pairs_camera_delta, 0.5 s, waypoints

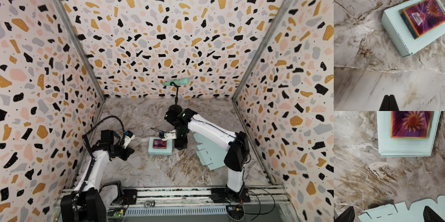R 72 182 792, -4 64 77, 2 -77 64, 80. L -205 239 802, 49 25 84, 81 23 -54, 0. Camera 868, 2 -65 -76

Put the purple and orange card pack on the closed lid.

R: position x=+0 y=+3 z=+4 rotation rx=-0.7 ry=+0.5 rz=-0.5 grip=+1 | L: position x=+0 y=+0 z=+0
